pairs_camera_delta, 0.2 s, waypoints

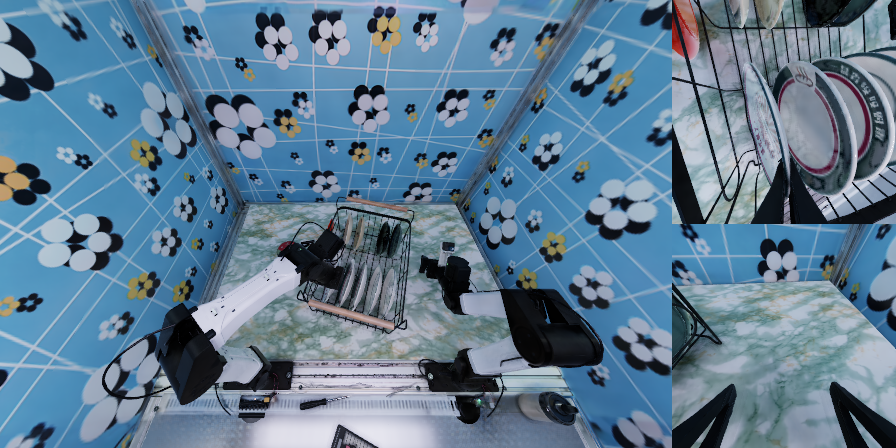R 396 141 832, 13 -37 92, 99 9 -10, 93. L -3 180 680, 33 42 85, 88 18 -43, 5. Camera 798, 0 -64 -77

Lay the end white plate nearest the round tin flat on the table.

R: position x=+0 y=+0 z=+0 | L: position x=-2 y=-3 z=-6 rotation rx=-0.8 ry=+5.4 rz=-1.7 grip=-5
